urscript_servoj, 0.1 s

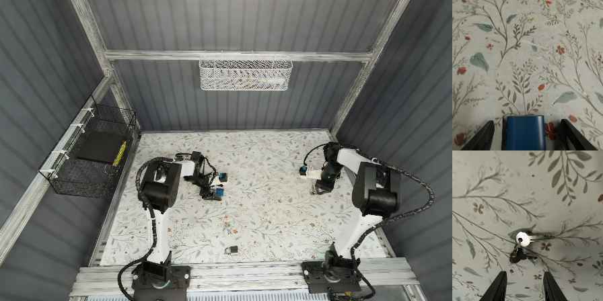R joints -11 109 75 -58 1 -70, 326 -366 44, -5 0 -100, 86 -51 -4, 39. L joints -14 121 72 -35 45 80, 342 96 14, -10 -70 -71, -99 13 2, 72. Camera -151 86 890, 65 -2 -76, -3 -100 1
servoj([-0.1895, 1.9052, 1.3046, -1.0125, 0.0233, -1.2155]) # right
rq_move(149) # right
servoj([-0.2461, 2.1037, 1.2549, -0.6077, 0.7829, 1.3961]) # left
rq_move(58) # left

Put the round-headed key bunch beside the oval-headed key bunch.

servoj([-0.1893, 1.9017, 1.3047, -1.0095, 0.0220, -1.2154]) # right
rq_move(147) # right
servoj([-0.2416, 2.0662, 1.2738, -0.6628, 0.7760, 1.3962]) # left
rq_move(54) # left
